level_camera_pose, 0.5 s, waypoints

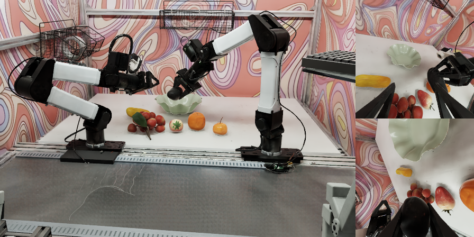R -2 357 1341, -56 74 36, 64 67 -38, 41. L -115 321 1332, 59 28 76, 79 -39 -47, 75. Camera 503, 0 33 94, 100 0 0
R499589585444574536564567462041 L471580583559528576579461453075

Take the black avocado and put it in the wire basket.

R488583596423550539534585459000 L472575583562522576576459450075
